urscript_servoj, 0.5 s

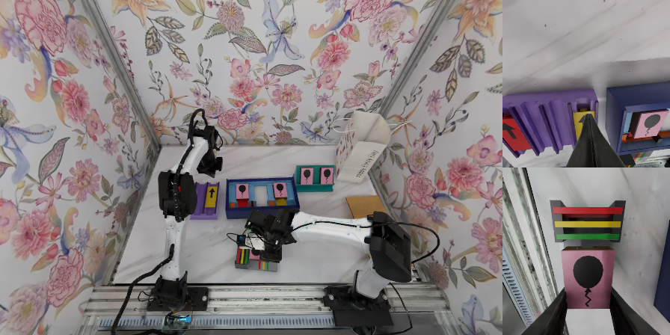R joints 65 98 69 -52 -2 -21, 135 2 85, 2 15 -99, 100 -8 1, 53. L joints -9 136 129 -79 2 -8, 469 224 104, 6 -4 -100, -3 -100 4, 0. Camera -135 57 881, 64 0 -77, -1 -100 0
servoj([1.1348, 1.7079, 1.1968, -0.9132, -0.0374, -0.3582]) # right
rq_move(110) # right
servoj([-0.1579, 2.3753, 2.2515, -1.3801, 0.0316, -0.1312]) # left
rq_move(255) # left

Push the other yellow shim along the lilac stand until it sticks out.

servoj([1.1253, 1.6842, 1.1839, -0.9483, -0.0291, -0.3688]) # right
rq_move(146) # right
servoj([-0.1609, 2.3924, 2.2383, -1.4028, 0.0114, -0.1426]) # left
